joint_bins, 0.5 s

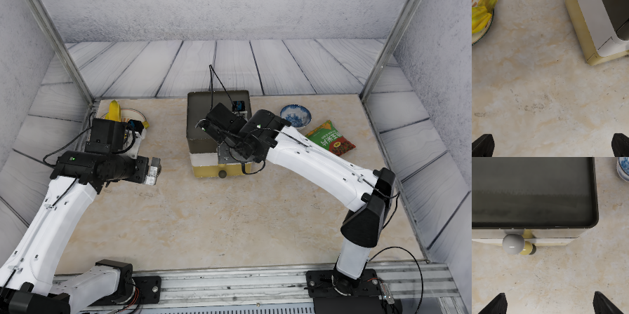R joints 55 103 108 -73 27 46, 295 -20 249, 57 1 -82, 5 -100 2, 70. L joints -12 63 64 -57 2 3, 274 247 212, 55 -15 -82, -26 -97 0, 95. Camera -155 15 867, 57 -3 -82, -4 -100 2

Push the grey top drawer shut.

done
